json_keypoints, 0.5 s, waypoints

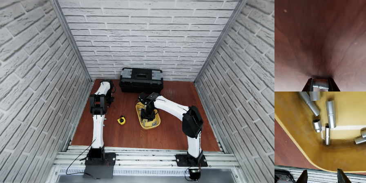R 246 3 104, -17 18 -97, -12 -98 -16, 42. L 422 335 16, -30 15 -94, -4 -99 -15, 23. Camera -113 66 891, 63 0 -78, 1 -100 1
{"right": {"points": [266.5, -19.4, 220.6, 249.4, 32.8, 109.6, 242.3, -27.6, 99.4]}, "left": {"points": [457.7, 316.3, 129.4, 421.3, 313.3, 13.1, 422.9, 356.1, 19.5]}}

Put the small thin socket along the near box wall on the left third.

{"right": {"points": [266.6, -19.3, 220.7, 249.4, 32.9, 109.6, 242.3, -27.5, 99.5]}, "left": {"points": [458.5, 317.9, 132.1, 424.3, 320.2, 15.9, 425.3, 352.6, 21.0]}}
